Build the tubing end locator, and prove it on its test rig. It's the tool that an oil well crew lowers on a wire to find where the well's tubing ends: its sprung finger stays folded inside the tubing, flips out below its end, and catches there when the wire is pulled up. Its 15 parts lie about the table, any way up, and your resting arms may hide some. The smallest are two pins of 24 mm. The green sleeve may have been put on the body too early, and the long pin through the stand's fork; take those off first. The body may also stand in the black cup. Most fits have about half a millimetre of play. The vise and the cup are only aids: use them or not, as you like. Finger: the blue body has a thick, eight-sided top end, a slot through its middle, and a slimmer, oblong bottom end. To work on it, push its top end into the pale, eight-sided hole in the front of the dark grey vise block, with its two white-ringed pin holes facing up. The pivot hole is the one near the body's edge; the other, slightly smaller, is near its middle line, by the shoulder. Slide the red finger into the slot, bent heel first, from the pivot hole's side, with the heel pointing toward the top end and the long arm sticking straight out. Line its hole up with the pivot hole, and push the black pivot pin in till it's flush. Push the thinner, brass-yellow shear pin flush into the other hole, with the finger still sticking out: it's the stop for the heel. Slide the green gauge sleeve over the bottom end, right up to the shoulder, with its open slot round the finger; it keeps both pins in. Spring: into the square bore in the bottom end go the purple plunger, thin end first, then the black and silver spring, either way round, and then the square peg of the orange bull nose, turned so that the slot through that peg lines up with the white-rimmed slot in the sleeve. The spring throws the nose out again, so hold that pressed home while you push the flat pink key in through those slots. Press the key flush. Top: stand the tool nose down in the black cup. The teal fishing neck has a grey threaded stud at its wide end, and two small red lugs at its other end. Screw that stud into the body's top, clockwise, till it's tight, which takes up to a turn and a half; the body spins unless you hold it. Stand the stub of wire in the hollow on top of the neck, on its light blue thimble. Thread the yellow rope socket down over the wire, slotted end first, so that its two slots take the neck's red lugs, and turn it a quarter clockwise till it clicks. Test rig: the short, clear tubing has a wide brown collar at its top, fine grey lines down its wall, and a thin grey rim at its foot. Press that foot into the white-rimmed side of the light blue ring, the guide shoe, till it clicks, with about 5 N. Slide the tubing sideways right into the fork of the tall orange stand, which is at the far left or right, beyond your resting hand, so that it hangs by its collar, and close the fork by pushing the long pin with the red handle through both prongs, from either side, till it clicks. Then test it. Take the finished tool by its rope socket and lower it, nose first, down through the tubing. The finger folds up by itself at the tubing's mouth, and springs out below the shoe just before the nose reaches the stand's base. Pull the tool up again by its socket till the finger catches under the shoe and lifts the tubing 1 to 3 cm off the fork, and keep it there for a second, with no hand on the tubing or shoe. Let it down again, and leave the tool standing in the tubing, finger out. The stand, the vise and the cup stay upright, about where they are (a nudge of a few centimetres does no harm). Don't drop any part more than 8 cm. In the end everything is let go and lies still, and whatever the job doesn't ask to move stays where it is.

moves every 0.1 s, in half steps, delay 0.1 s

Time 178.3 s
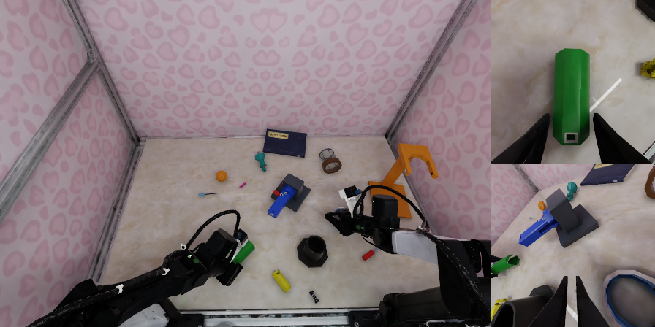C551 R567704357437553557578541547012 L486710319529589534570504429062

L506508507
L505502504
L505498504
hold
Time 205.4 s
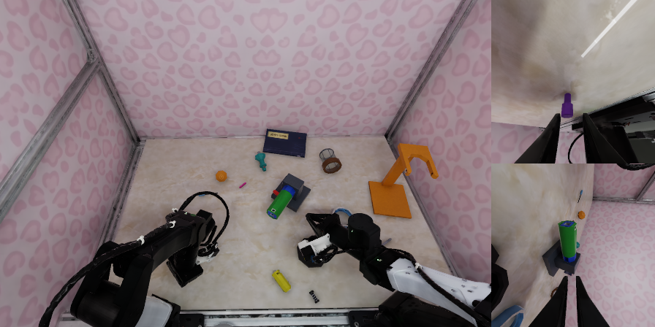C551 R548688350438535570469407519012 L449706308467591476557499418033

L501504509
L501502507
hold
hold
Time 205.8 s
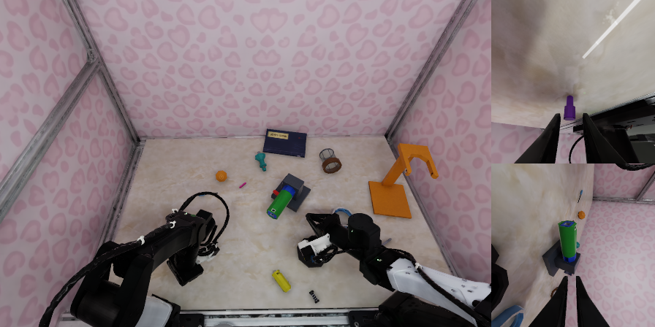C551 R548688350438535570469407519012 L449706309467592478557500418033

hold
hold
L501500498500500500467
L501500498500500500467
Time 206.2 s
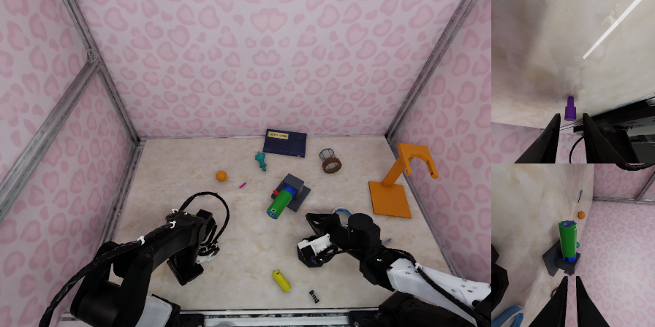C551 R548688350438535570469407519012 L449706309467592478557501418033

L501500498500500500488
L498500499500498500488
L498500499500498500488
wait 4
L503476503503500499490
L505454509505500498490
L515456528513500494490
L524466548521500491490
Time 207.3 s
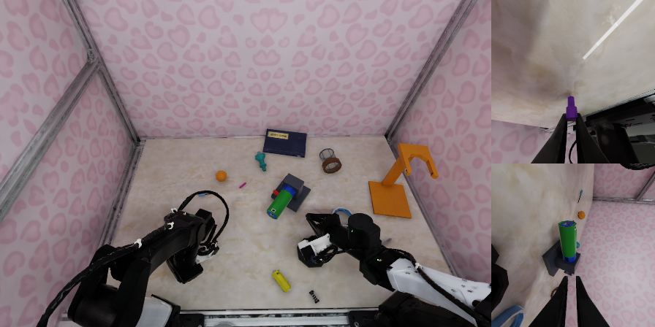C551 R548688350438535570469407519012 L449704309468593480557502418013

L531478567528500490490
L538480582534498486490
L541478590538500485490
L544468598539500483490
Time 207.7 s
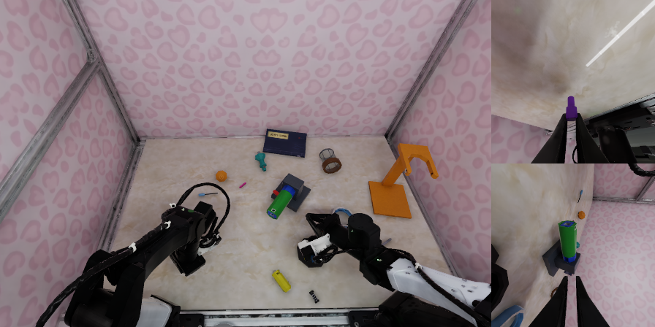C551 R548688350438535570469407519012 L452701316472595489558508419013

L546460601540500482490
L548452606542500481490
L555436620546498478490
L561422631550498473490
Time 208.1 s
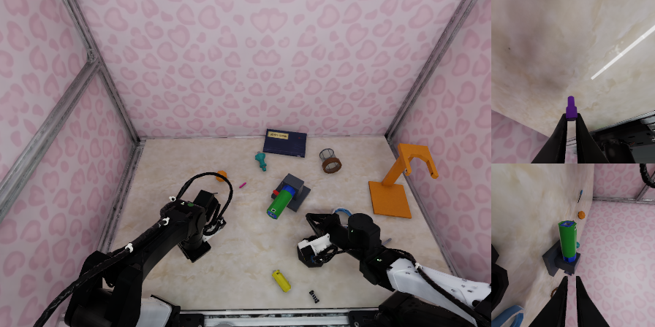C551 R548688350438535570469407519012 L456697327478597505559517422013

L567404637552498467490
L572398637551500465490
L575392630548500461490
L574386627548500461490
